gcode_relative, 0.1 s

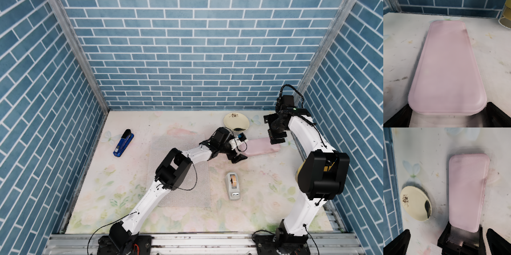R 452 -330 153, 42 -1 -91, -90 -16 -41, 93. L 439 -223 13, 17 -88 -44, -98 -20 1, 93. Camera -131 50 887, 64 0 -77, 0 -100 0

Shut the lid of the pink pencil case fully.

T1 G91 G1 X0.0 Y0.0 Z0.0 A0.0 B0.0 C0.0 S93.3
T2 G91 G1 X-1.7 Y6.5 Z6.1 A-0.1 B-0.1 C0.0 S93.4
